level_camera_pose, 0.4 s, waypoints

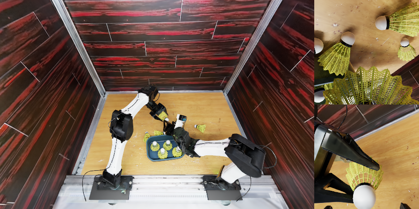R 64 721 436, -35 25 90, 82 55 16, 64. L 33 741 491, 61 76 -21, 70 -40 59, 51. Camera 884, -2 77 63, 100 2 0
R516680359465525590582555516064 L508685373561576479570460559051

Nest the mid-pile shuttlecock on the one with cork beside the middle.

R513682365465523591581556518049 L508685373561576479570460559046
